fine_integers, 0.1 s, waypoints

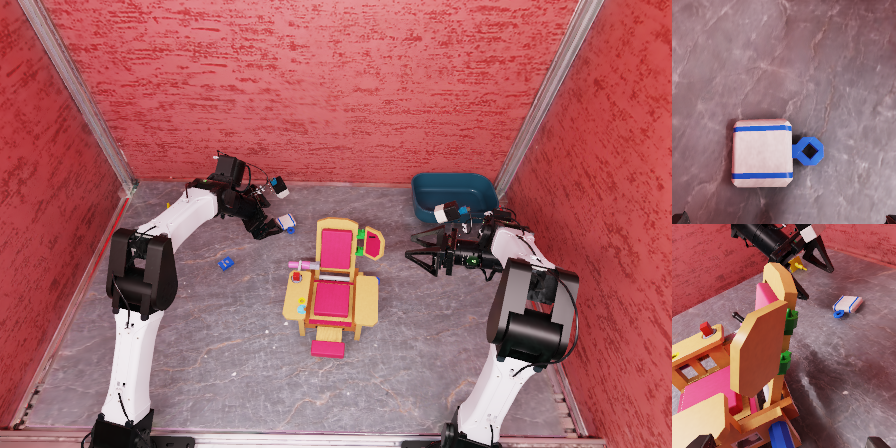R 393 -242 172, 28 94 -20, 88 -33 -34, 65. L 548 104 77, 36 -54 -76, -88 -47 -8, 86. Camera -117 -55 872, 63 -1 -78, 1 -100 2
39260,-24195,17218,-17003,-8560,-10636,6495,54808,10444,7661,22937,-14239,9038,8591

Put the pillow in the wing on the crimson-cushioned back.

39254,-24234,17247,-16962,-8586,-10663,6634,55352,10416,6386,22944,-13664,8422,8614
